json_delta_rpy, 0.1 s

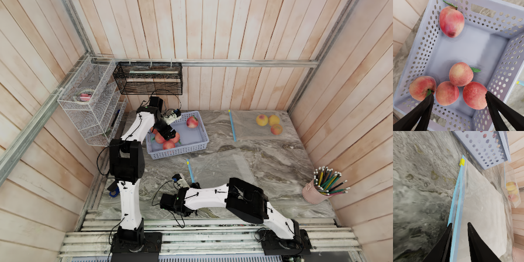R 231 62 27, 74 -25 -62, 31 -69 65, 27. L 504 205 129, 35 -28 -90, -79 -61 -12, 91. Camera -117 72 882, 63 -2 -77, -2 -100 1

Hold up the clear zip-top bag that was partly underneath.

{"right": {"position": {"x": 0.1, "y": 0.4, "z": 0.2}}, "left": {"grip": 0.99}}
